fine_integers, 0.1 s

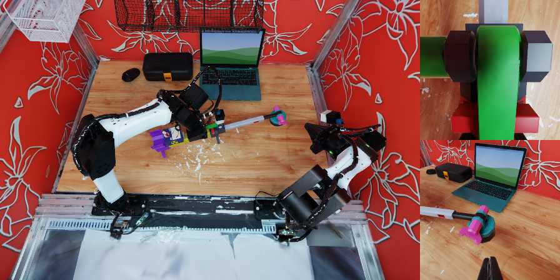R 250 -373 201, 82 50 -29, 52 -86 0, 0. L 265 -4 112, 9 -39 -91, -97 -23 0, 33. Camera -154 -33 869, 46 0 -89, 2 -100 1
24999,-37327,20112,-22084,-6158,-16415,0,26460,-438,11191,22365,-17613,4718,3301

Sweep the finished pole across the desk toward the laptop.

24996,-37316,20105,-22048,-6154,-16434,0,27743,-300,11109,23482,-16391,4951,2118
